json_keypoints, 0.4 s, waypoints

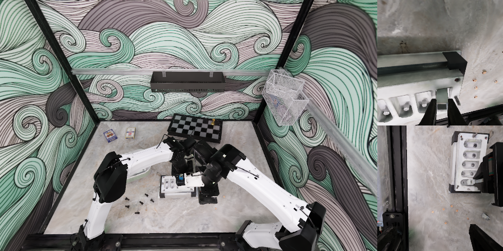R 144 -118 217, 0 25 -97, 100 7 2, 90. L 260 -64 85, -8 -25 -97, 7 -97 24, 14. Camera -123 -65 854, 69 -1 -72, 0 -100 1
{"right": {"points": [144.5, -148.6, 333.1, 89.5, -121.6, 216.2, 199.0, -114.4, 217.9]}, "left": {"points": [270.1, -34.4, 201.3, 261.5, -80.6, 89.6, 259.0, -47.6, 81.3]}}

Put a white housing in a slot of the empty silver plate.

{"right": {"points": [142.0, -148.3, 335.2, 87.0, -121.4, 218.0, 197.6, -114.6, 220.0]}, "left": {"points": [268.4, -34.9, 197.5, 261.0, -73.8, 83.8, 259.4, -54.4, 79.1]}}
